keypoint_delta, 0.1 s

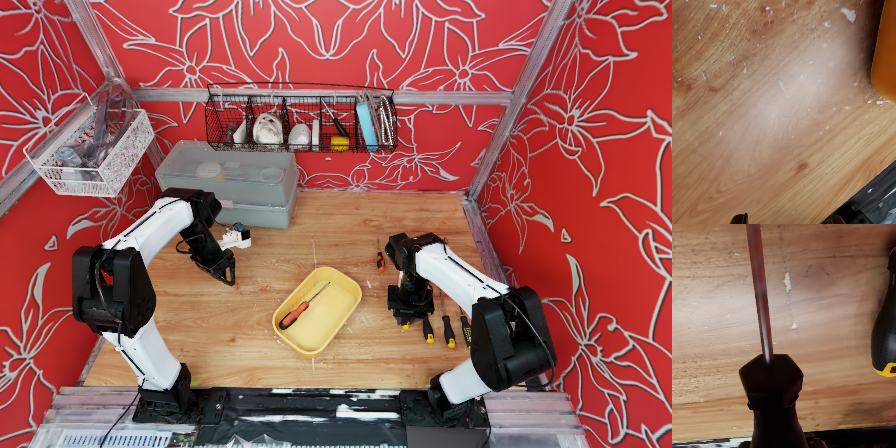R 183 757 341, 0 98 -18, 99 -2 -11, 23. L -277 715 432, 27 94 -22, 76 -34 -56, 35. Camera 850, 1 75 66, 100 -1 0

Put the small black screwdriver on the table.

R514519500525500503478501512 L500500500497502502503499497
